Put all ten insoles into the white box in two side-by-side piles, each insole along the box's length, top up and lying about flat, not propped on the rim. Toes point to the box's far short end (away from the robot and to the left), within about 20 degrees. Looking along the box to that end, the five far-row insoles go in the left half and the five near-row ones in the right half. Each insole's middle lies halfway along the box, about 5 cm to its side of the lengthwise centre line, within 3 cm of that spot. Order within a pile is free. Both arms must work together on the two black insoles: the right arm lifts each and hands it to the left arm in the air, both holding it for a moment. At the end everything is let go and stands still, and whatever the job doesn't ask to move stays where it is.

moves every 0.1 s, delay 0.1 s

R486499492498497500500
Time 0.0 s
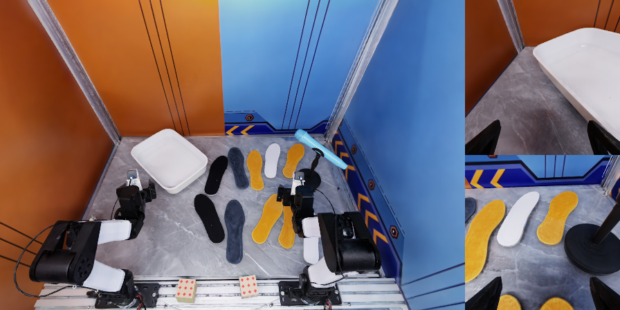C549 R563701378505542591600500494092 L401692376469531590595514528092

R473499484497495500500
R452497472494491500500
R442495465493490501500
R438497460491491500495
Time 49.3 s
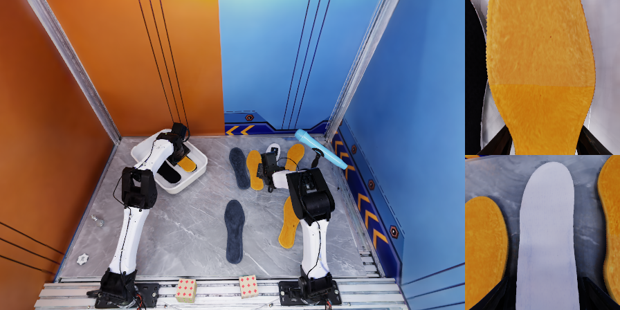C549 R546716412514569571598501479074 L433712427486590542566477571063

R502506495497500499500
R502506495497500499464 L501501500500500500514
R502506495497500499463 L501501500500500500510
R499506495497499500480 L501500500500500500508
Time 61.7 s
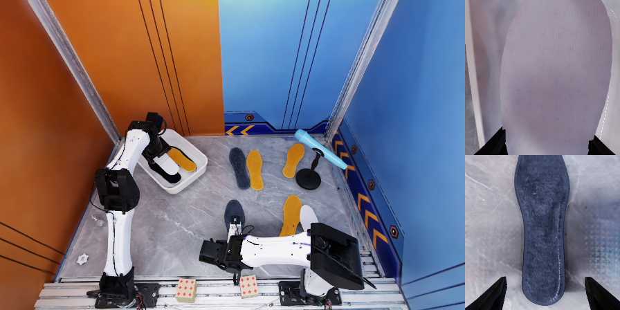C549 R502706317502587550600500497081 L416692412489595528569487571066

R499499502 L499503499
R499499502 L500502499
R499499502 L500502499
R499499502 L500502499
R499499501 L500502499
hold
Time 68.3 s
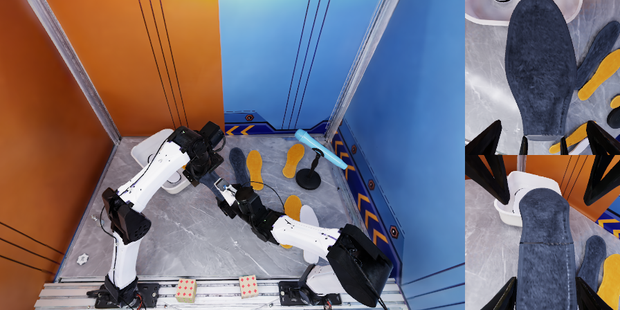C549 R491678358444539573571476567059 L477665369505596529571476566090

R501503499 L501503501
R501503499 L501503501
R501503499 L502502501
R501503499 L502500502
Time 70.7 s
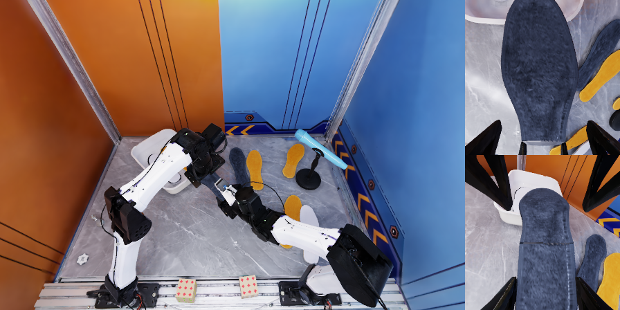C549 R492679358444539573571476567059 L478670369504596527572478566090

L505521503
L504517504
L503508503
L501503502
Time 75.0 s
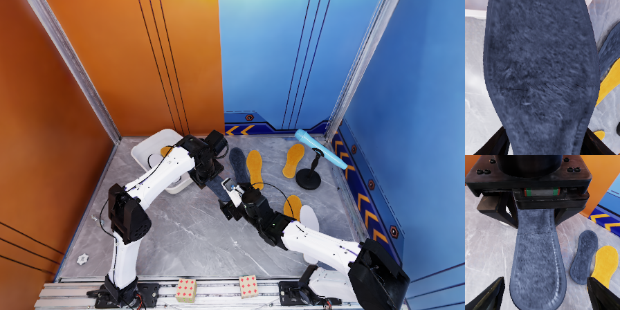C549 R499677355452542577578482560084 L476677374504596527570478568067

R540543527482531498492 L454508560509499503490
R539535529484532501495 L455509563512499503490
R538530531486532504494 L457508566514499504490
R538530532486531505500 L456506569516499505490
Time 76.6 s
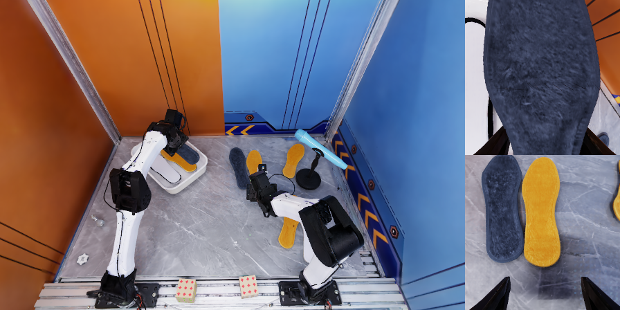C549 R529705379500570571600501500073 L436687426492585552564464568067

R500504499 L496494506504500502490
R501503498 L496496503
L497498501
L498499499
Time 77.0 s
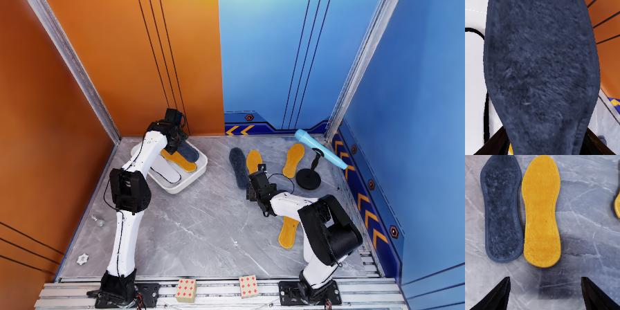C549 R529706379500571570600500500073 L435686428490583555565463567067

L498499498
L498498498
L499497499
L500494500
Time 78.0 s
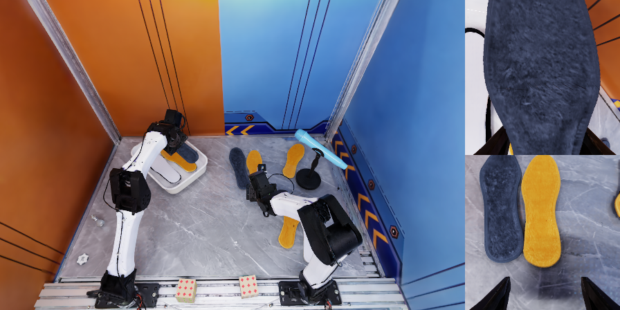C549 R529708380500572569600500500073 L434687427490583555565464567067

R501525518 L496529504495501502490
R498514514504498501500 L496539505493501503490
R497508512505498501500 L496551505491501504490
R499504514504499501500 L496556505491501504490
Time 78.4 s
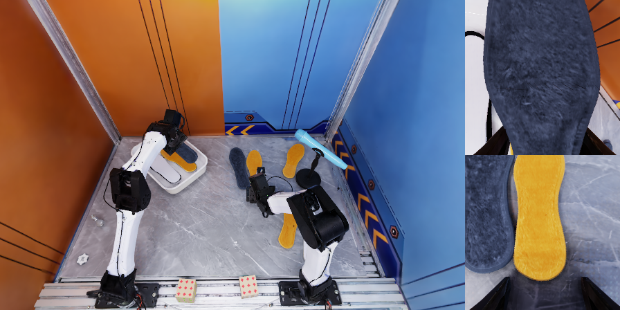C549 R529716383500572569600500501073 L433691429489584554566466567067

R500504518 L496555502491501504490
R502504521 L496548502493501503490
R502504522 L496544503494501502490
R503505521 L496544502495501502490
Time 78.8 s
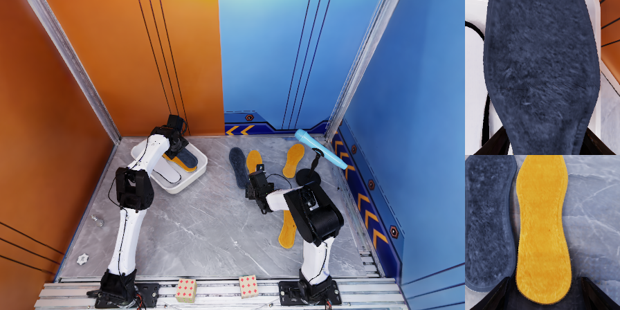C549 R529716389499570571600502500073 L433699430488586550567470568067

R502506520 L497547500494500502490
R502506513498498498500 L498542499494500502490
R502506505498498498500 L499534499495500501490
R503506499498498498500 L499530499496500501490
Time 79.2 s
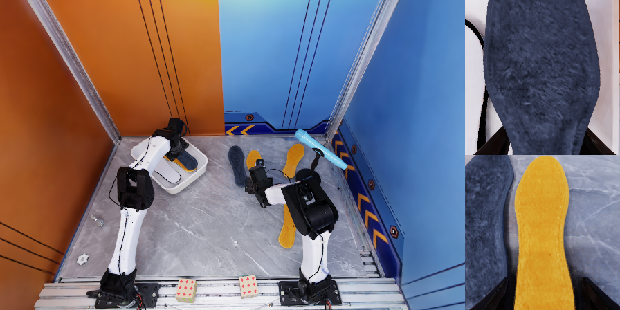C549 R528716394498570572600502500073 L432703430487586549567471568067

R503506498498499498500 L499528499496500501490
R503506498498499498500 L499528498495500501490
R503506498 L499526498495500501490
R502505498 L499524497496500501490
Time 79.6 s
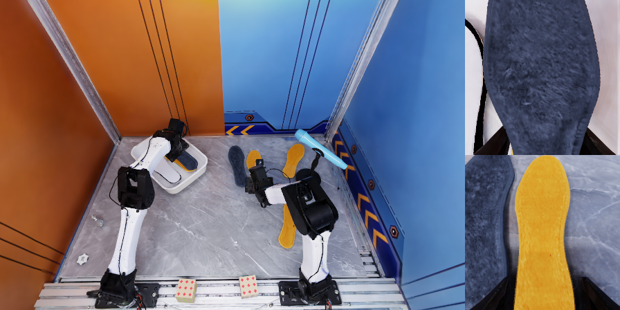C549 R528716394498570572600501501073 L432706430487587548567472568067

R502505498 L500516498497500501490
R502505498 L500505499
R502505498 L500503500
R502505498 L500503500
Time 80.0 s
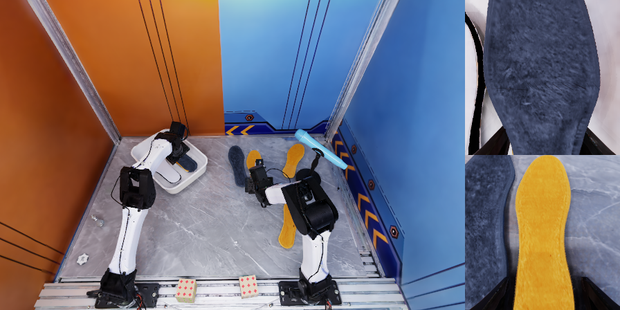C549 R528716395498570572600501502073 L432710430487588546568474569067

R502505498 L500503500
R502505498 L500503500
R502505497 L500503499
R502505497 L500503499
R502505497 L500503499
R502505497 L500502499
R502504497 L500502499
R502504497 L500502499
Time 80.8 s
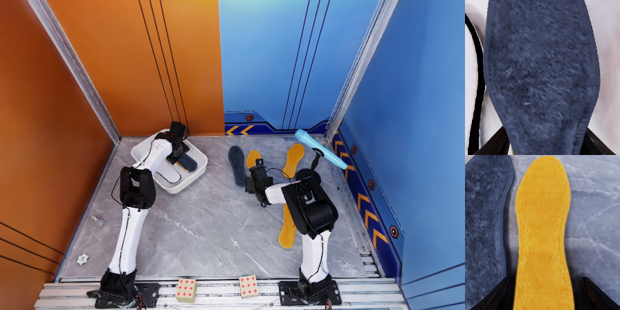C549 R528716395498570572600501502073 L432710430486588546568474569067

R502504497 L500502499
R502504497498500499464 L500502498499500500514
R502504497498500499464 L500502499499500500510
R502504497498500499480 L500502499499500500508
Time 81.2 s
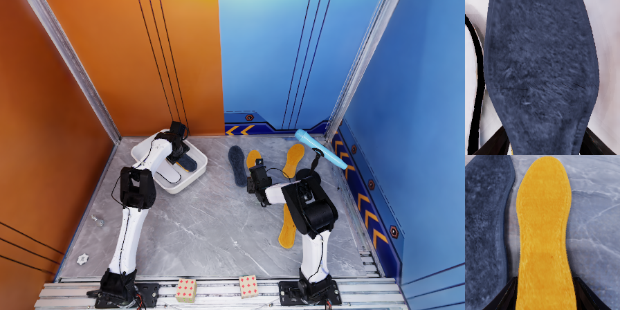C549 R528716395498569572600501502056 L432709430487587547568473569077

R502504496498500499481 L500504496
R502504497498500499481 L499504496
R502503497 L499504497
R502487498505500500490 L502489489
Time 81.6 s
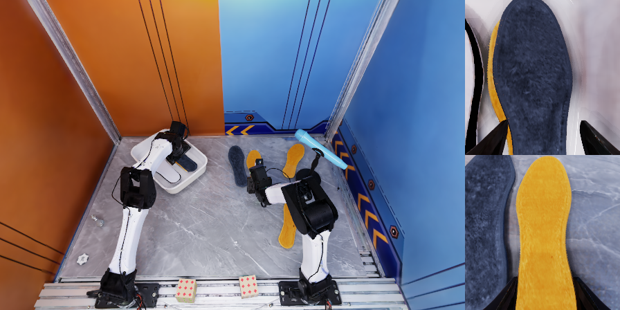C549 R528716395498569572600501502056 L432709430486587547568474569076

R502470498512500500490 L504475482
R502449499521500500490 L510458469
R500427502528501500490 L516439459498501499500
R495416511532500502490 L527421454501502496505
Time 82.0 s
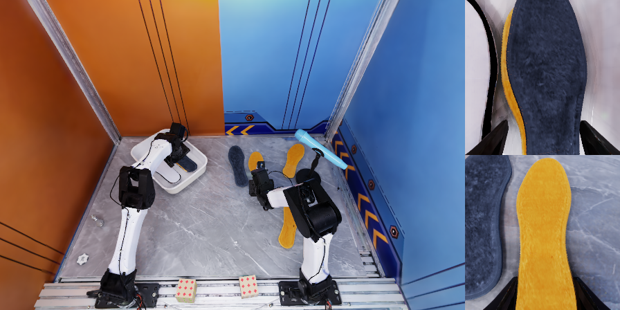C549 R532715389501568573600496502056 L431711422485592537568482571076

R489405521537500505490 L539406454505502493505
R485413525534499507490 L547409447504503491506
R485427522528499508490 L550421441501503490500
R486440519523499508490 L550435436497503489510
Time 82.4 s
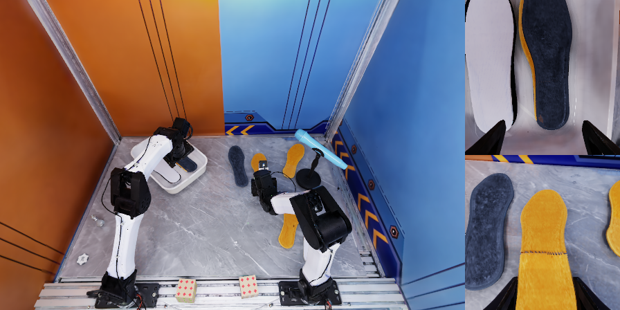C549 R533706391502557582600493502056 L444689408490592538571480567083

R486445516520499508490 L548441433494502489509
R487446516520499508490 L547443431494502489505
R486446515519500508490 L547440430495501488500
R488449515518500508490 L549439431498500488500
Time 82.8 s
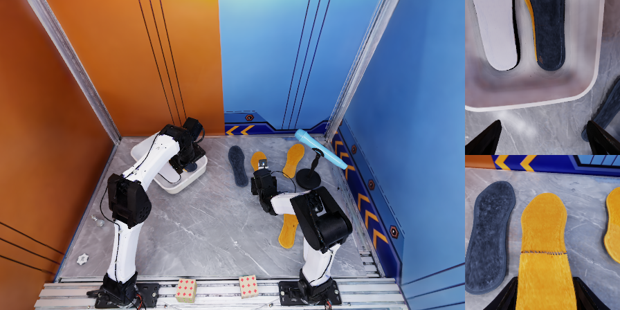C549 R532703391502554584600494502056 L457681392495596529573483566090

R491458513515500507490 L550441432500500489500
R494471511512500506490 L542451442502498490500
R496482509508500504490 L533461453503497491500
R497489506505500503490 L518468471503496492500
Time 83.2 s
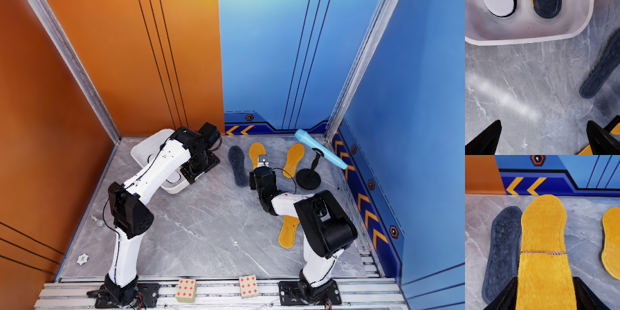C549 R530693394499543590600498502056 L475672372501597525576483563090

R498494504503500502490 L506472484504495493500
R499497503 L500474491504496494500
R499499502 L500474493504497494500
L500474493504498494500
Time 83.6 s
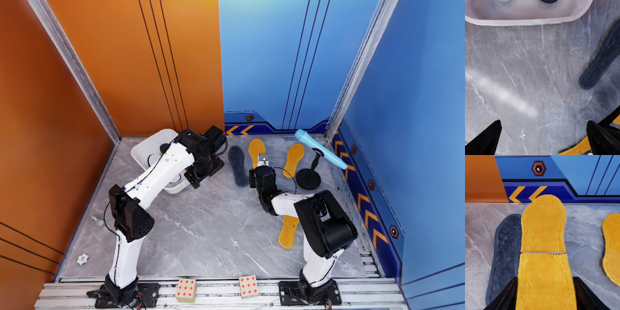C549 R529692395498541591600500502056 L476671369501597524574483565090

L500474493505498494500
L501475495505499494500
R500502500 L501479496504499495500
R500503500 L501489498502500497500
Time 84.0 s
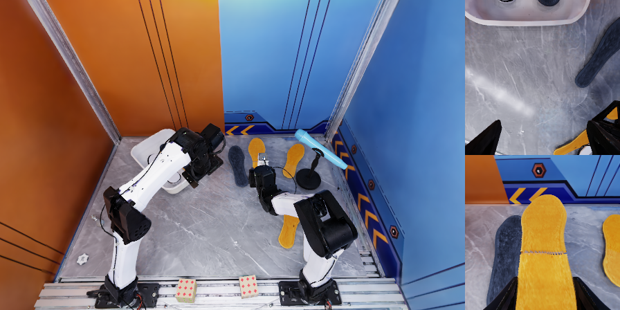C549 R529691395498540592600500502056 L476665368505596528571477566090

R500503499 L502499500
R500503499 L502503501
R500503499 L502503501
R500503499 L501503501
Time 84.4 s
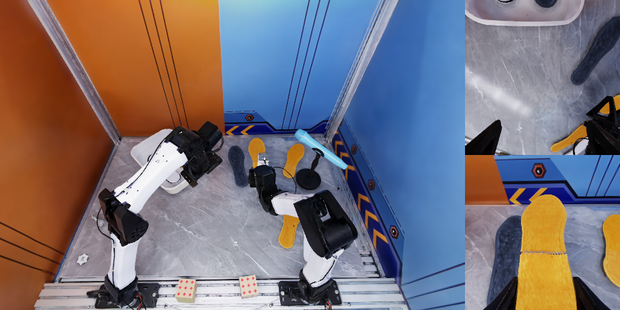C549 R529691395498540591600500502056 L476664368506596528571476566090

R500503499 L501503502
R500503499 L501503502
R500503499 L501503502
R500503500 L501503501
R500503499 L501503501
R500503499 L501503501
R492493492500496498490 L501502501
R483484484501491497490 L501502501
R468470471503483494490 L501502501
R459456461506477493490
R453457453507473491490
R451466450507471489490
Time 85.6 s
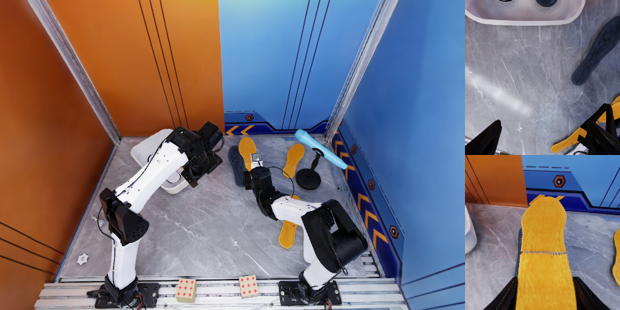C549 R517678386482534592598497520056 L476665368505596528571477566090

R451484448505470488490
R451495448504470487490
R452504449504471487490
R453508450505471488490
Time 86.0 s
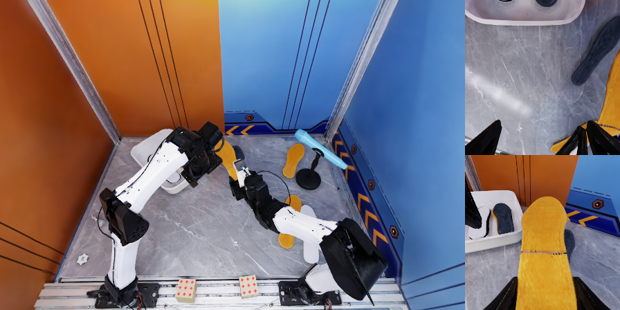C549 R501673371458531585587487547056 L476665368505596528571477566090

R462509458505476490490
R471507466506480492490
R484500480506487496490
R492496489505493498490
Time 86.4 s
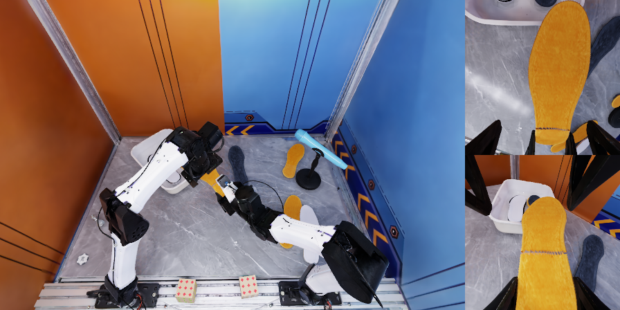C549 R490677359444534575573479565056 L476665368506596528571476566090

R498495495504496500490
R499495496503497500490
R499495496503497500490
R500496496503498500490
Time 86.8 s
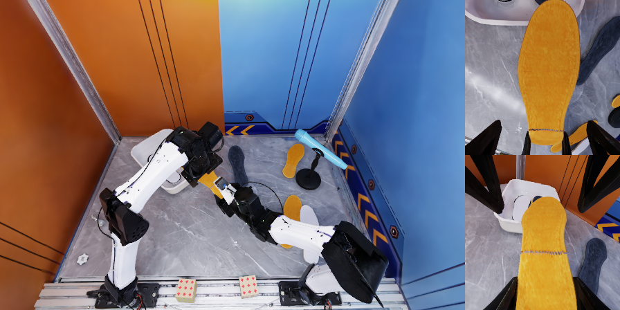C549 R490677359443534575572478565056 L476665368506596528571476566090

R500496496503498501490
R500496497
R499496498
R499497499
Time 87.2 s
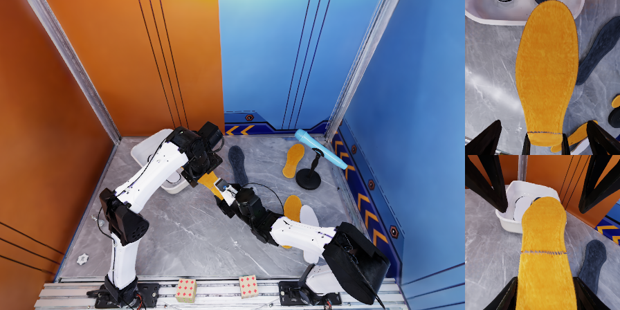C549 R490676358441532575571476566056 L476665368506596528571476566090

hold
hold
hold
hold
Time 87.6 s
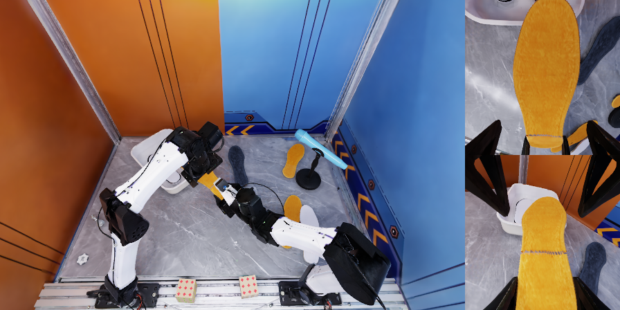C549 R490676358441531574571476566056 L476665368506596528571476566090

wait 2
L503509501501500499500
L506519501502500498500
L507526501
L507521501503499497500
L507508504506499495500
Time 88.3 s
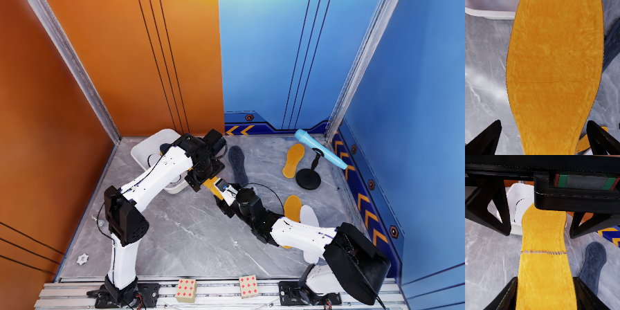C549 R490676358441531574571476566056 L478676368504597525573480566090

L505504504506499495500
L502496503505498496500
L500491501504498496500
L498489500503498497500
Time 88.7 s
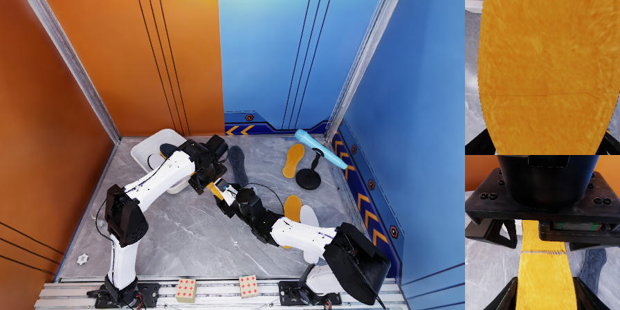C549 R490676358441531574571476566056 L480679369506596527573477565090

L497489498503498498500
L496490497502498498500
L496490497502498498500
L495491497
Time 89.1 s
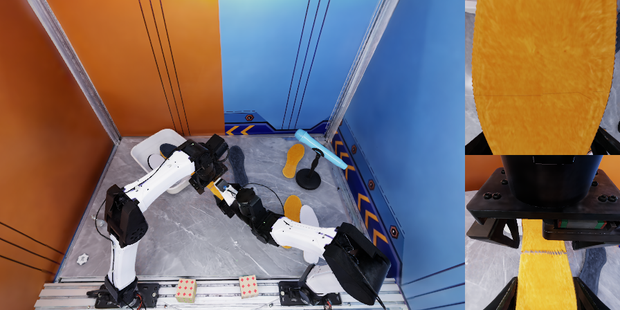C549 R490676358441531574571476566056 L480678369507595529572475565090

L496494498
L498498499
L499502500
L499503500
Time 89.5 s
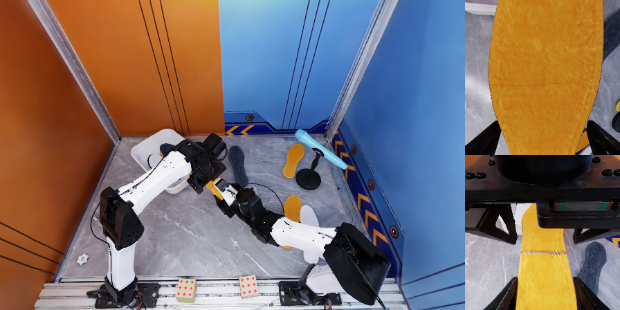C549 R490676358441531574571476566056 L479676369508595531571473565090

L499503501
L499502501
hold
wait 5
L501501500500500500460
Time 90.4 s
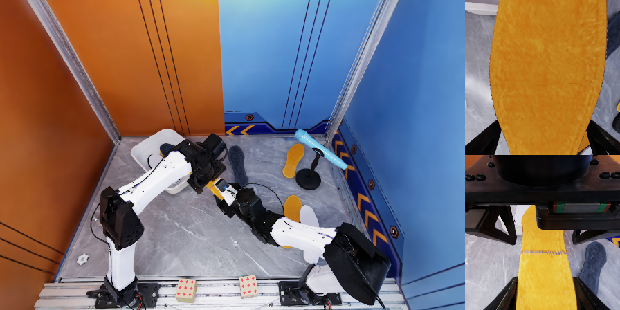C549 R490676358441531574571476566056 L479676369508595530571473565090

L500501500500500500460
L500501500500500500466
L500501500500500500478
L501501500500500500478
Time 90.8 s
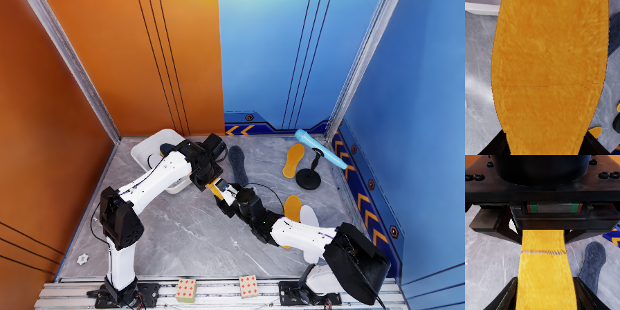C549 R490676358441531575571476566056 L479676369508595530571473565062

L500501500500500500478
R500500500500500500528
R500499500500500500528
R500499500500500500521
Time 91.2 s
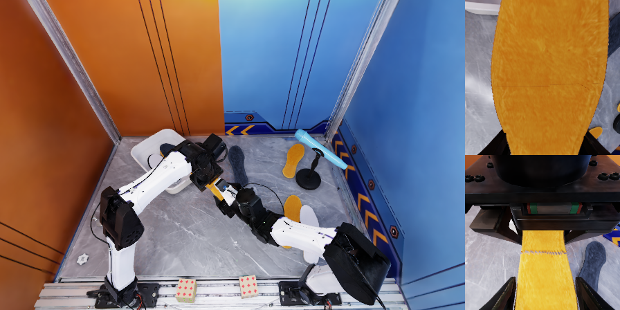C549 R490676358441531575571476566082 L479677369508595530571473566062

hold
hold
hold
R509492491498502500500
R519486482497504499500
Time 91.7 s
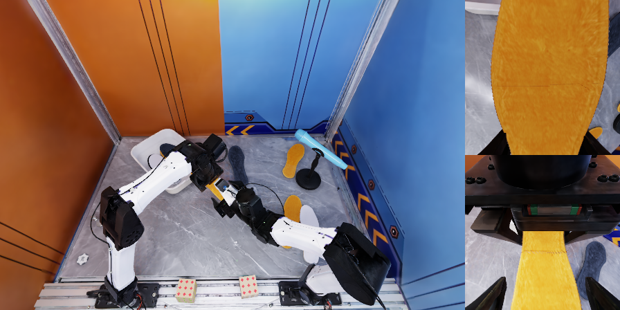C549 R490675358441532574571476566082 L479677369508595530571473566062

R525502500491512499500 L490499511
R528527524484521497500 L480500522
R529556546476528494500 L461502536499500502490
R531562556474531495500 L449505545499500503490
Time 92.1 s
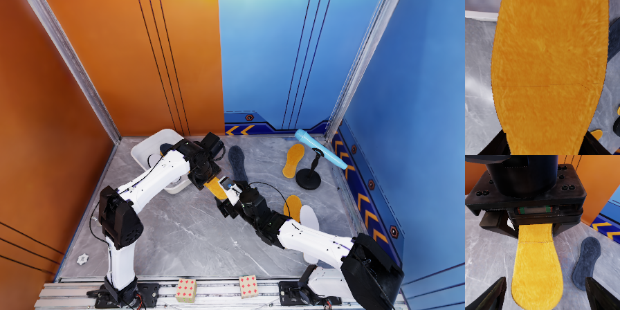C549 R495678360450541577578482560082 L473676373506595531569474567062

R532553559476532499500 L443509546498501504490
R531549560478532502500 L441514542496502505490
R531548563479531504500 L443517539496503506490
R532550564480529504500 L443519539496503506490
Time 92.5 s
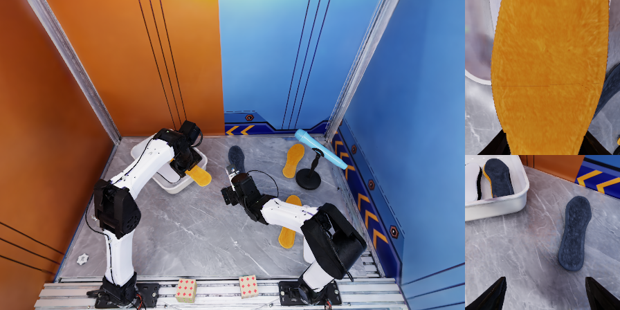C549 R503694379474560576592492538082 L452679389499595530567478571062

R529543555484523504500 L443523537495503506490
R525536543487517503500 L442524538496503506490
R515523522491510502500 L442525537496503507490
R507513510494505501500 L442525536496503507490
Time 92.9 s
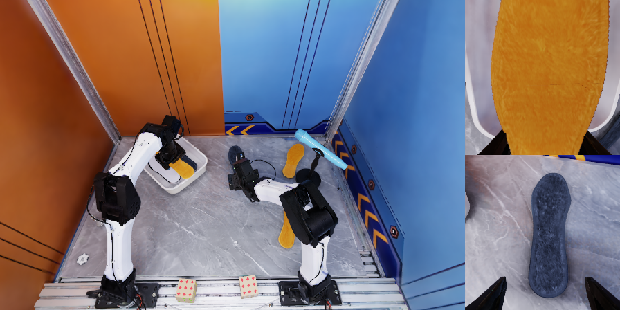C549 R510704394486568572598498520082 L435686399494596528566483573062

R503509503496503501500 L453520530496503506490
R502508502497502500500 L462517522496503505490
R503507503498502500500 L479511510496504504490
R503507503 L491506502497504502490
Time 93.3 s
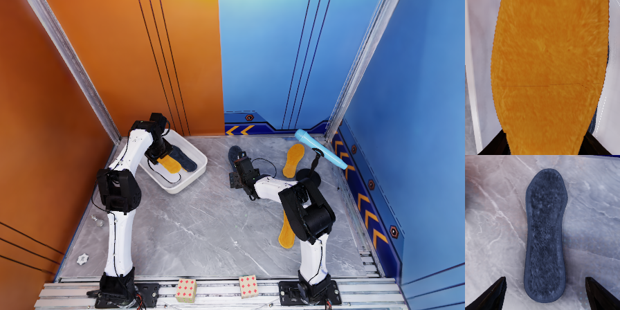C549 R511705395487570571598500518082 L420692410489596526567487574062

R502507503 L497504498497503502490
R502506502 L499503499498502501490
R501503501 L499503499
L499503500
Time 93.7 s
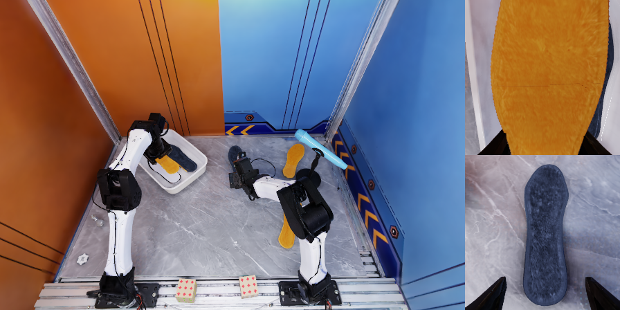C549 R510707395488571569598500517082 L418692410489596525568489572062

R501499501 L499503500
L499503500
L499503500
hold
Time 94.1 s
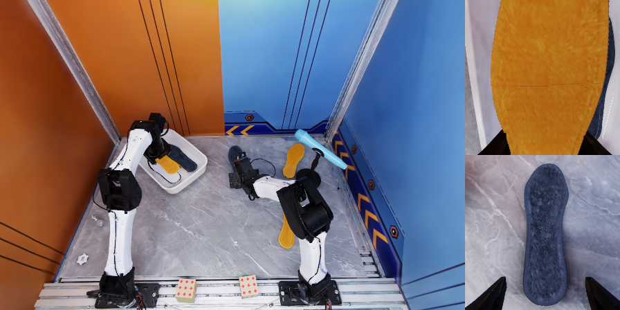C549 R510706396488571569599500517082 L418693410489596524569490572062

hold
hold
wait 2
R499509507500501500500 L498513501498500502490
R497519513500503500500 L497527502496500503490
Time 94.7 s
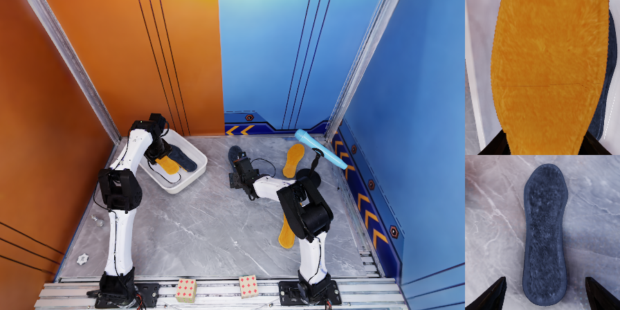C549 R510707396488571569599500517082 L418693410488596524569491572062

R497526515 L496542503494500505490
R498527513 L496551504493500505490
R499518509502502501500 L497547503495500504490
R498509509504502501500 L499540502497501503490
